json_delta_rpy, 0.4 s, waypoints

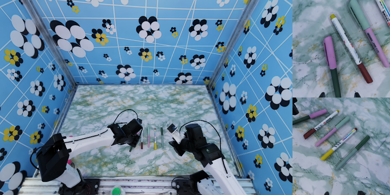R 193 -188 154, 46 46 -76, 72 -70 1, 31. L 235 27 79, 31 -21 -93, -50 -87 3, 35. Camera -100 -45 895, 62 0 -78, 1 -100 0

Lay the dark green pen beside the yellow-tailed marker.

{"right": {"position": {"x": -0.8, "y": 0.5, "z": 0.2}, "rotation": {"roll": 0.1, "pitch": 0.7, "yaw": 0.1}, "grip": 0.33}, "left": {"position": {"x": 9.6, "y": 4.2, "z": -28.9}, "rotation": {"roll": 3.9, "pitch": 3.9, "yaw": 9.1}}}
